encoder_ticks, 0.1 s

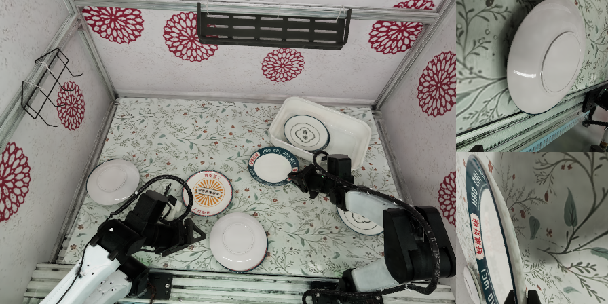R joints 8 90 38 5 -32 62, 350 -164 70, 51 61 -60, -39 -45 -80, 4. L joints -28 37 30 -52 32 -50, 105 146 119, 13 -68 -72, 15 -71 69, 70. Camera -117 49 900, 56 1 -83, 5 -100 2
2134,3074,2477,2106,1680,2758,4,1726,2467,2388,1452,2415,1475,70

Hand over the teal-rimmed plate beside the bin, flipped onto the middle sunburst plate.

2169,3036,2498,2061,1721,2793,0,1726,2467,2388,1452,2415,1475,70
